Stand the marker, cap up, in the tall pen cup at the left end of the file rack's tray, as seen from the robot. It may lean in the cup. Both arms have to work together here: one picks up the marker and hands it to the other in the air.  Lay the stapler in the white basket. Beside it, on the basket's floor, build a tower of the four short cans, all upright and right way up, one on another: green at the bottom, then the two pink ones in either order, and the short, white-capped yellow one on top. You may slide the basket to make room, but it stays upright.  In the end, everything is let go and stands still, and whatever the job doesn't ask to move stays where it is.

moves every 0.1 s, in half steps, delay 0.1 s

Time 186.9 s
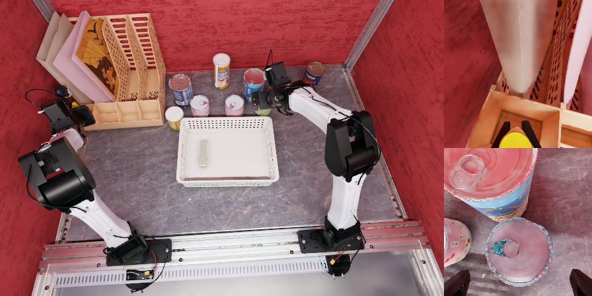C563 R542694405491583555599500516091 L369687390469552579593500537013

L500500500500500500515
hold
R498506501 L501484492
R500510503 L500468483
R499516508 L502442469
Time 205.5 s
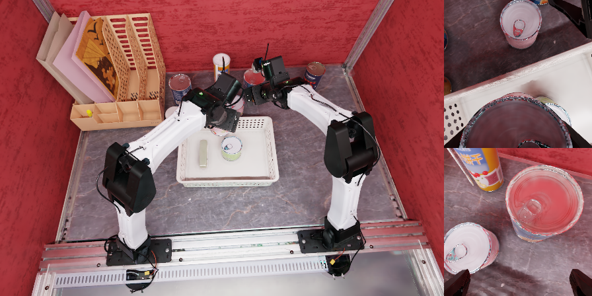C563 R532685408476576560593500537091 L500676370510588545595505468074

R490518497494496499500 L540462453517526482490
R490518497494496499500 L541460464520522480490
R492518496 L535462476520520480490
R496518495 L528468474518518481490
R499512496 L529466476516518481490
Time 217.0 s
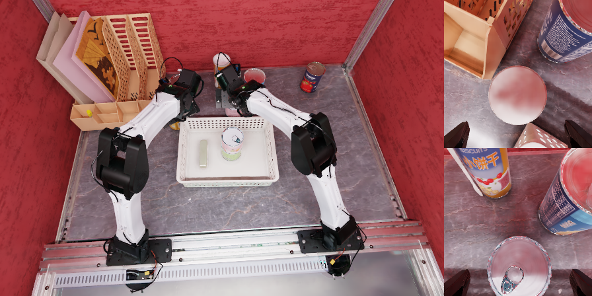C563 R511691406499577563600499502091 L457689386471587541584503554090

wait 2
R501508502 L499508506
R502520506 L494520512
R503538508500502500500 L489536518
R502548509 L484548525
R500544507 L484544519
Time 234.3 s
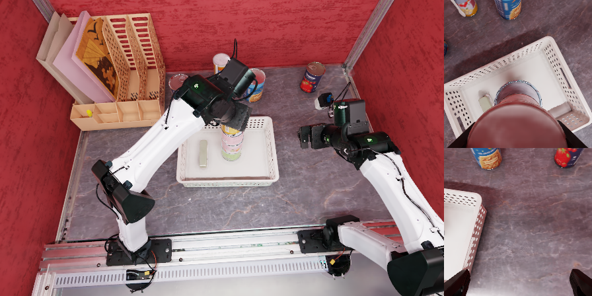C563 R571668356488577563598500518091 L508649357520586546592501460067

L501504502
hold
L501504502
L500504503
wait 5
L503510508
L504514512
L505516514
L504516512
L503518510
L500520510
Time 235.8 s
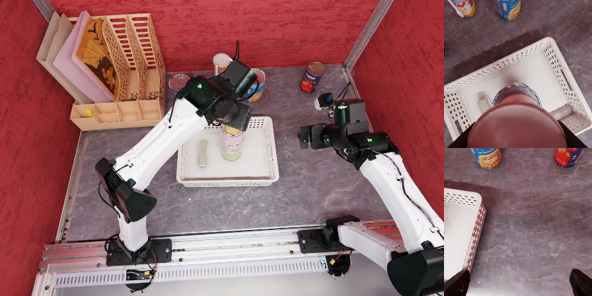C563 R571668356488577563598500518091 L509651358519586546591501460067

L499522508
L498518507
L498508507
L496498505
L496498505
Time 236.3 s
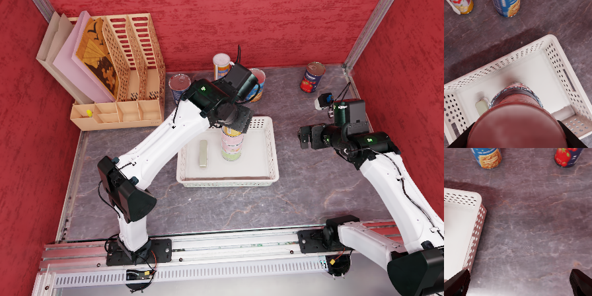C563 R571668356488577563598500518091 L510654359519587546591501459067

L495498504
L494500502
L494500502
L496498501
L496496498
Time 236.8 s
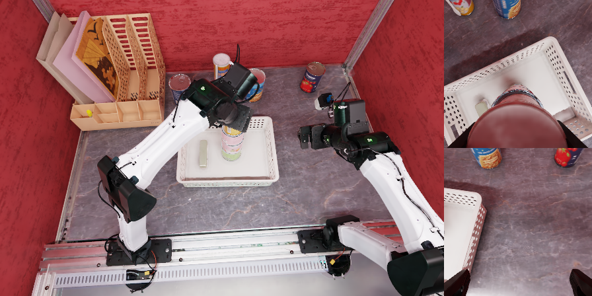C563 R571668356488577563598500518091 L509655360519587546592501460067

L498496497
L498496497
L498496497
L498496497
L498496497
L498496497500500500519
L498496497500500500519
L498496497500500500517
L498498497
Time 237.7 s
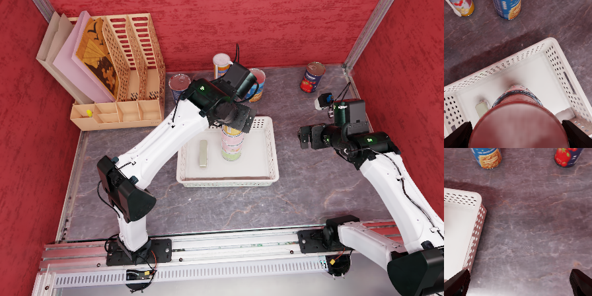C563 R571668356488577563598500518091 L509654360520586546592501460084

L498502497
L498504497
L499504498
L499504498
L499504498
L496490488
L494478479
L491460472
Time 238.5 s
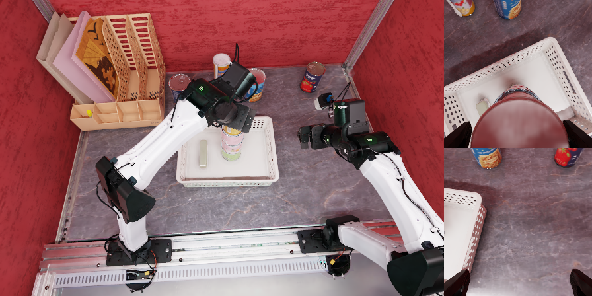C563 R571668356488577563598500518091 L509654359519587546592501460085

L490448467500502500500
L474450455502512499506
L463460440503520498506
L452476426503528498500
L455488429505530496500
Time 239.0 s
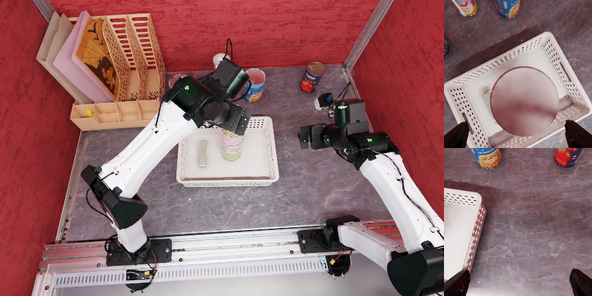C563 R571668356488577563598500518091 L503646352522586546589501455091

L466498445505528496500
L478504464505524496500
L495506484505518496500
L499510488505516496500
L500510490504514495500
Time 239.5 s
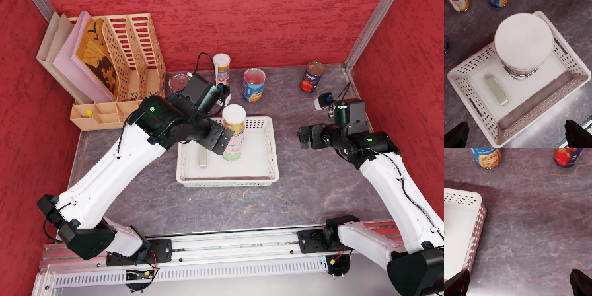C563 R571668356488577563598500518091 L495644341529585544582502443091

L496510488504512495500
L497504490504510495500
L498504491505510496500
L500504493505508496500
L500508493502508496500
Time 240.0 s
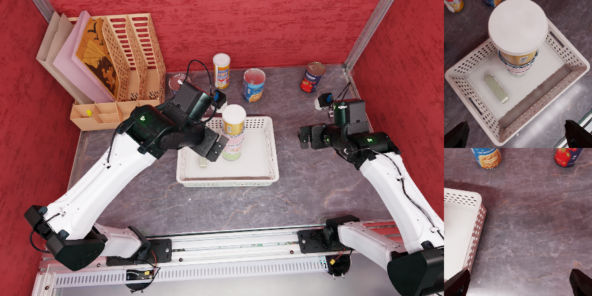C563 R571668356488577563598500518091 L492646337532584543579502439091

L500508493502508496500
L503506498502506496500
L506504501502504496500
L509502506
L509502506
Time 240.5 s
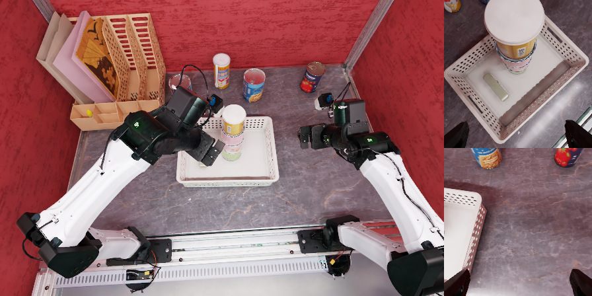C563 R571668356488577563598500518091 L491646335534584543577502436091

L508504507
L508504507
L506504505
L505502504
L504502502
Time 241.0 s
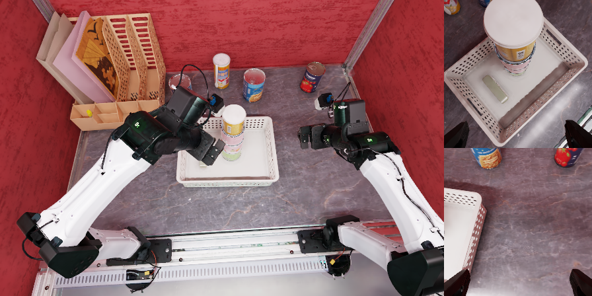C563 R571668356488577563598500518091 L492646336535583543577501436091

hold
hold
hold
hold
hold
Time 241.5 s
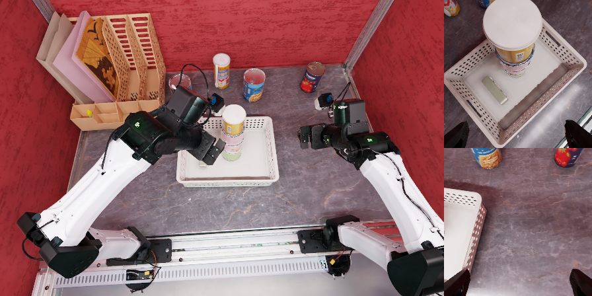C563 R571668356488577563598500518091 L492646336536583544577501436091

hold
hold
hold
hold
hold
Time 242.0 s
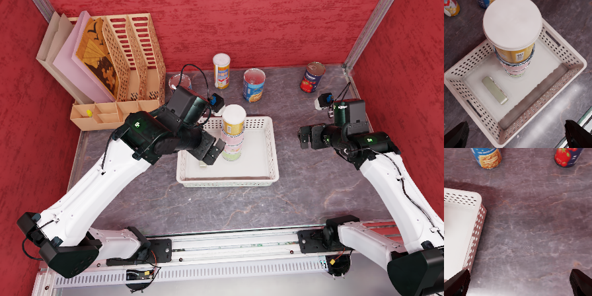C563 R571668356488577563598500518091 L492646336536583544577501436091

hold
hold
hold
hold
hold
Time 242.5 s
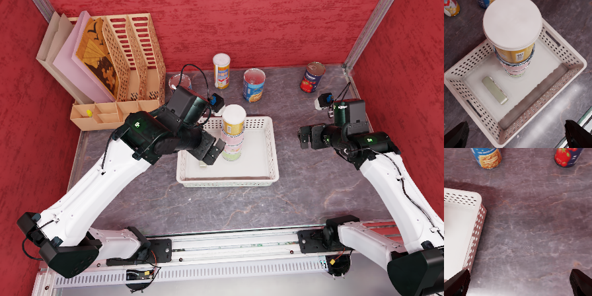C563 R571668356488577563598500518091 L492646336536583544577501436091

done
